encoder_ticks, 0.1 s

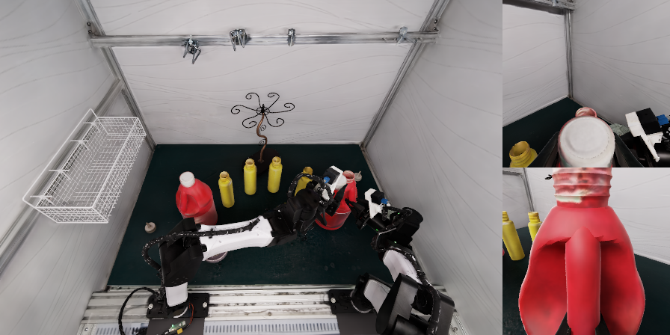R joints -31 58 15 28 -65 -13, 285 -300 188, 82 57 -10, 57 -82 2, 14. L joints -69 105 82 24 -21 0, 257 -202 340, 67 -74 2, -74 -67 1, 47. Camera -134 61 880, 64 -1 -76, -2 -100 0
1697,2703,2224,2370,1304,1897,14,1259,3239,2976,2323,1805,2050,47

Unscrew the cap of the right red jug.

1697,2703,2224,2370,1304,1897,0,1285,3348,3139,2252,1837,2050,42
